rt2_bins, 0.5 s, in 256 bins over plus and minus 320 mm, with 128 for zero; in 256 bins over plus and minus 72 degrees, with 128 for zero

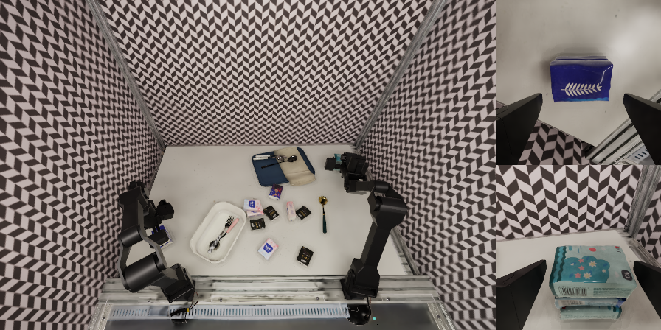R 562 -413 80, 92 -18 -35, -19 -98 -1, 86. L 194 433 93, -5 7 -100, -83 -55 0, 79. Camera -110 67 878, 63 0 -78, -1 -100 -1

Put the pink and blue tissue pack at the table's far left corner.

0 128 128 140 128 128 128 19 128 128 128 128 128 128 21
